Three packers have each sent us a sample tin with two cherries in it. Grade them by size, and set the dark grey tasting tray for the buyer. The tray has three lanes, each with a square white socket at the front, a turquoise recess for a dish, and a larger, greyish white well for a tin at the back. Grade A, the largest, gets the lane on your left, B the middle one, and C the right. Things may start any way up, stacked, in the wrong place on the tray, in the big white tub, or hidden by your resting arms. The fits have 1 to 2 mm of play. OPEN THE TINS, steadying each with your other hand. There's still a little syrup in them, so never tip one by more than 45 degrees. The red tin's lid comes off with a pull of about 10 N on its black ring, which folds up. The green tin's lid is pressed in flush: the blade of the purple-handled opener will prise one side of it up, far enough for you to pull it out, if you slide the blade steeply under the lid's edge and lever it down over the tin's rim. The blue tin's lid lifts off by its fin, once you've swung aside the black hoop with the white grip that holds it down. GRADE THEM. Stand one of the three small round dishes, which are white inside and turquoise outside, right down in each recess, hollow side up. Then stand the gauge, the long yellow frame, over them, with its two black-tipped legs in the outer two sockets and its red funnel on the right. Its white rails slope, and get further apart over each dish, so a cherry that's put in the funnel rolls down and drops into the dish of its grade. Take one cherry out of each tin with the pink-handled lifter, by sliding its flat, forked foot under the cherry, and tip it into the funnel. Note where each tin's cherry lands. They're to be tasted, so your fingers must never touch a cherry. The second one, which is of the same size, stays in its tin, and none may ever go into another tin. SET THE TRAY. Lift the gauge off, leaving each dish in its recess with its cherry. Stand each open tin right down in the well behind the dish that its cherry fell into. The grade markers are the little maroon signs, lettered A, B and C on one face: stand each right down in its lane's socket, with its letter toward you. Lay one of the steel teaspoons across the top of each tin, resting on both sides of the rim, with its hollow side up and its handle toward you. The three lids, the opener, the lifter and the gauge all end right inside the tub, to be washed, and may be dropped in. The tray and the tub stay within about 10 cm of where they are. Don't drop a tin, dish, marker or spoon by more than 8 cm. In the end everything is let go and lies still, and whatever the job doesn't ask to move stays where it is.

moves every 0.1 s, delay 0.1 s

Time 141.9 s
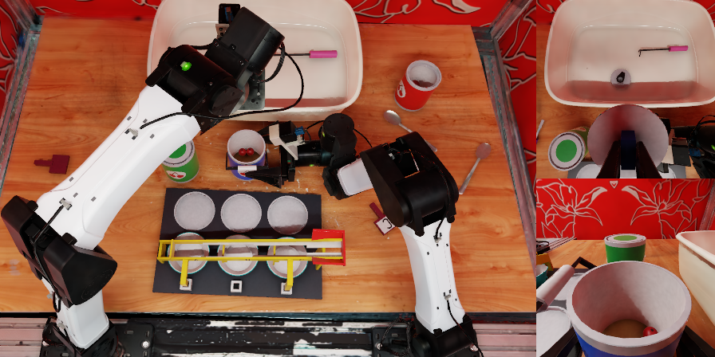C567 R493703345400504496496500600076 L490655358504580560600496498012

L501525544508501504490
L501529544506501503490
L501531544504501502490
L501529538503501501490
L501535537
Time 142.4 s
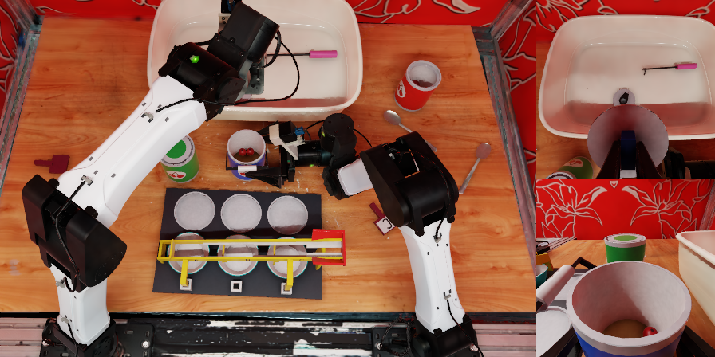C567 R493703345400504496496500600076 L489663372501575566600499499012

L502537536
L503535532
L503541529
L503545527499503500490
L504536521499503500490
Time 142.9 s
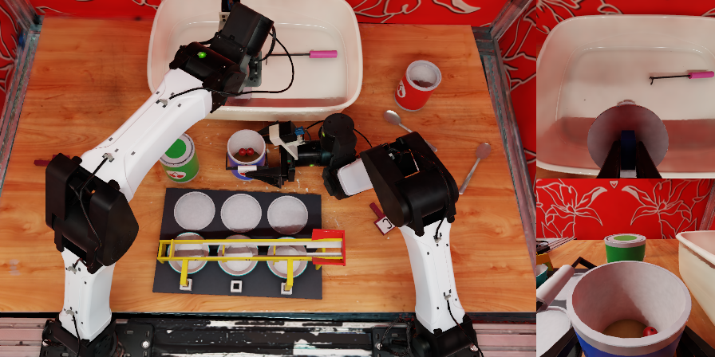C567 R493703345400504496496500600076 L488673382499574568600500500012

L504536519499503499490
L504535517500503499490
L504535516500503499490
L503531514
L503530512
